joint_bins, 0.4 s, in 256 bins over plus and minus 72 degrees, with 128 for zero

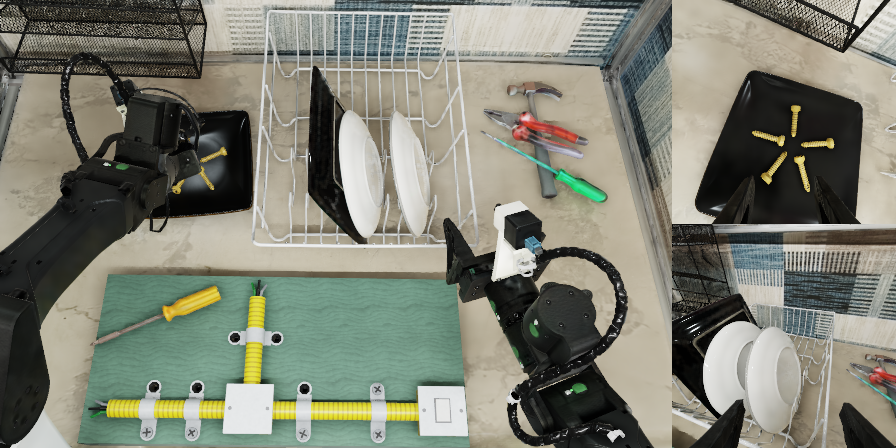R joints 19 49 18 25 4 0, 317 -208 219, 96 26 -12, 26 -96 0, 68. L joints -16 106 76 -20 -17 -33, 483 223 122, 66 12 -74, 34 -93 15, 41. Camera 14 -6 881, 42 -3 -91, -3 -100 2

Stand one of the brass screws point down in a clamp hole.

154 149 167 73 123 120 123 126 164 186 81 141 108 59
